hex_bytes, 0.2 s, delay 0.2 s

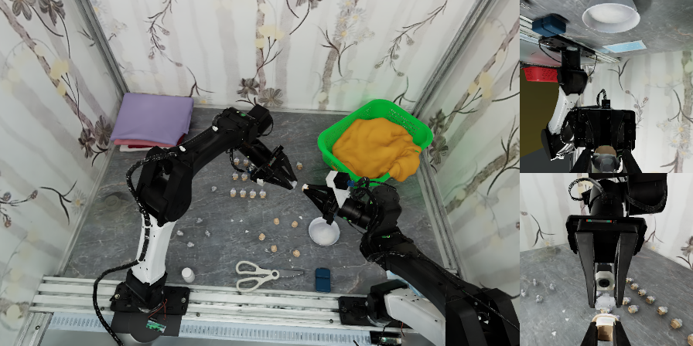R 143 672 402, -84 8 54, 54 -1 84, 13. L 95 681 434, 75 43 -49, 54 3 84, 20. Camera 877, 1 83 56, 100 -2 0

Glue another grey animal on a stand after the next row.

800800800800800800ECE800809806800800800D98
